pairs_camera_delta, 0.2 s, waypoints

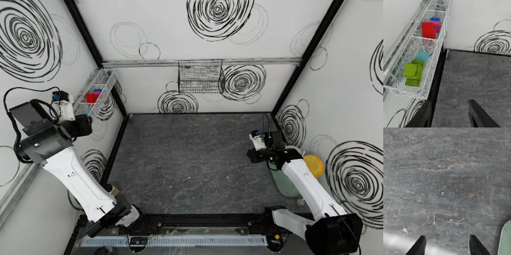R 316 134 813, -14 11 98, 96 -21 16, 50. L -399 -25 581, -15 -31 94, 98 -15 11, 44. Camera 885, -1 -64 -77

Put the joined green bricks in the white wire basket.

R: position x=-1 y=+0 z=+0 rotation rx=-0.2 ry=-0.2 rz=-0.1 grip=+1 | L: position x=-3 y=-17 z=-9 rotation rx=+1.8 ry=-5.2 rz=-4.7 grip=+1
